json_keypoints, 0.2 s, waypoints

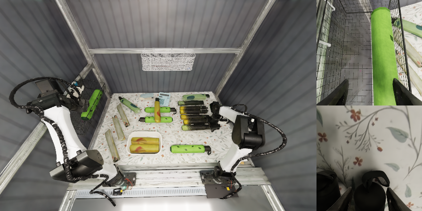R 333 -378 24, -3 -14 -99, -100 0 3, 50. L 339 500 348, 64 23 -73, -1 -95 -31, 63. Camera -53 57 795, 63 -1 -77, -2 -100 -1
{"right": {"points": [336.2, -361.0, 142.7, 368.0, -378.1, 23.0, 297.8, -378.2, 24.9]}, "left": {"points": [261.9, 472.4, 436.0, 338.4, 460.3, 335.5, 339.5, 538.8, 360.7]}}

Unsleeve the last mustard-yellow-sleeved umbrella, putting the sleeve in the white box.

{"right": {"points": [335.6, -360.8, 163.3, 369.5, -377.3, 44.1, 299.3, -377.0, 44.8]}, "left": {"points": [255.1, 452.7, 454.1, 330.4, 434.9, 353.5, 333.0, 514.5, 375.2]}}
